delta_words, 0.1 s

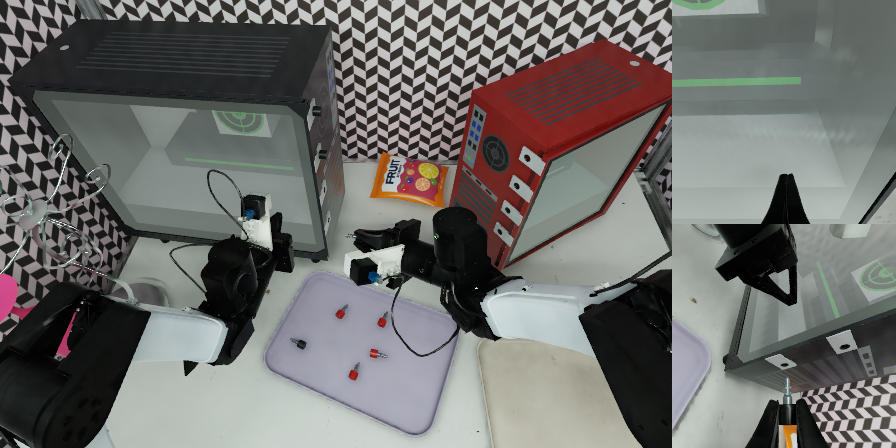R 0 570 423, -79 22 57, 13 -85 50, 13. L -147 574 476, 21 12 97, 98 0 -21, 0. Camera 725, -6 78 62, 100 8 0

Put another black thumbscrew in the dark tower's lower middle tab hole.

R right 8 up 33 away 37 tipaway 14 cw 3 tipright 3 close 7 L up 1 away 3 tipaway 0
